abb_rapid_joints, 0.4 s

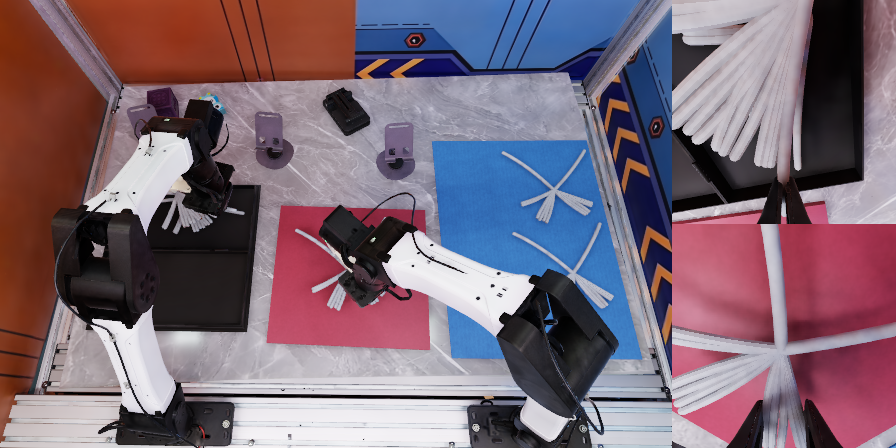R joints 48 110 76 -52 1 8, 243 -31 49, 6 6 -100, 67 -75 0, 29. L joints -6 122 98 -66 0 -81, 404 262 61, -1 -1 -100, 96 -26 0, 4. Camera 18 4 863, 40 3 -92, 1 -100 -2
T_ROB_R: MoveAbsJ [48.5,109.8,75.9,-51.8,1.2,7.6], vmax, fine, tool0;
T_ROB_R: g_MoveTo 28.9;
T_ROB_L: MoveAbsJ [-5.8,122.5,97.7,-65.8,0.2,-81.1], vmax, fine, tool0;
T_ROB_L: g_MoveTo 3.9;

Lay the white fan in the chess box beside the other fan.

T_ROB_R: g_MoveTo 0.0;
T_ROB_L: MoveAbsJ [-5.8,121.7,97.5,-66.3,0.2,-80.9], vmax, fine, tool0;
T_ROB_L: g_MoveTo 0.0;
